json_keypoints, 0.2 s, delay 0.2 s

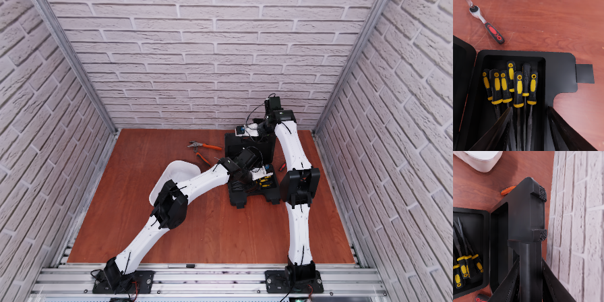R 541 -162 192, 36 50 -79, 88 11 47, 24. L 377 -197 50, 16 -55 -82, -98 -20 -6, 52. Camera -104 -48 901, 62 -1 -79, 0 -100 2
{"right": {"points": [497.9, -221.9, 286.0, 522.2, -164.0, 181.4, 560.5, -159.4, 201.9]}, "left": {"points": [357.5, -130.6, 148.4, 342.2, -204.2, 48.2, 412.2, -189.9, 52.6]}}

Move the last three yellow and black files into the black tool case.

{"right": {"points": [498.7, -222.8, 287.0, 525.3, -164.4, 183.7, 560.2, -160.0, 202.9]}, "left": {"points": [335.2, -35.6, 227.0, 337.7, -104.3, 124.0, 393.1, -76.9, 125.6]}}
